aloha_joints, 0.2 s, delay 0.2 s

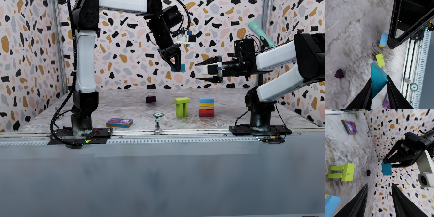R joints 17 32 11 8 -50 -90, 175 -116 189, 38 92 -14, 20 7 98, 50. L joints -57 94 90 -61 9 20, 192 -31 206, 9 -43 -90, -98 -19 -1, 28. Camera -866 68 347, 96 -4 -28, -4 -100 0
[-0.990, 1.637, 1.567, -1.067, 0.151, 0.352, 0.30, 0.305, 0.559, 0.192, 0.142, -0.881, -1.570, 0.53]

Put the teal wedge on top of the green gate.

[-0.992, 1.637, 1.594, -1.091, 0.177, 0.366, 0.00, 0.347, 0.721, 0.133, 0.599, -0.918, -1.542, 0.53]
